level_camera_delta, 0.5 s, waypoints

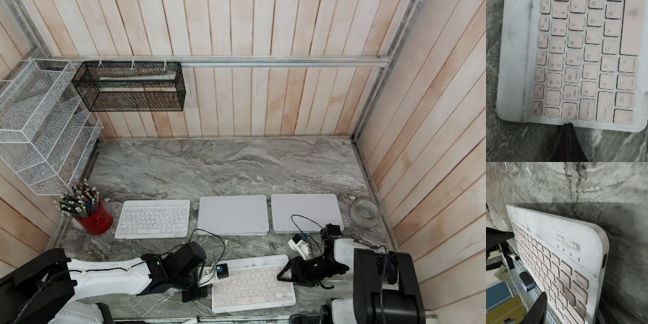R 129 881 260, -73 68 -5, 68 73 4, 42. L -103 893 244, 49 87 9, 17 1 -99, 0. Camera 908, 0 78 63, 100 0 0

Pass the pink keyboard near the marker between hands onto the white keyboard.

R487500499498500515499 L491507497499499503500
